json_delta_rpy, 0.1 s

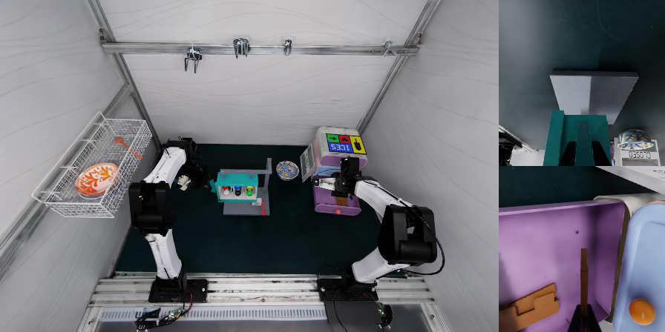R 400 -337 106, 55 -9 -83, 82 -11 55, 4. L 363 224 144, -2 -42 -91, 100 -1 -2, 10. Camera -125 64 865, 64 -2 -76, -1 -100 1

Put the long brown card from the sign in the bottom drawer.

{"right": {"position": {"x": 3.7, "y": -0.5, "z": -5.7}, "grip": 0.00}, "left": {"grip": 0.00}}
